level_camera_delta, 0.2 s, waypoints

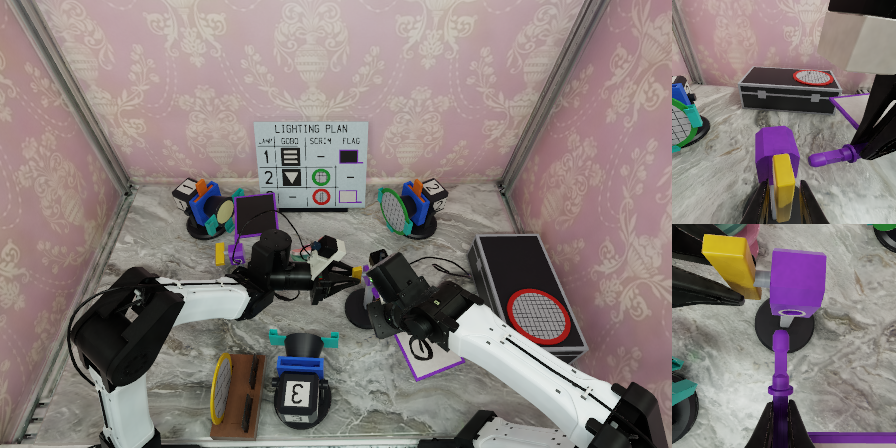R 106 722 368, -14 87 47, 94 -3 34, 10. L 43 715 444, 97 20 12, 13 -3 -99, 21. Camera 879, 1 77 63, 100 -1 0

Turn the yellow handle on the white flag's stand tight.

R499499503500507499490 L501497503502501500486
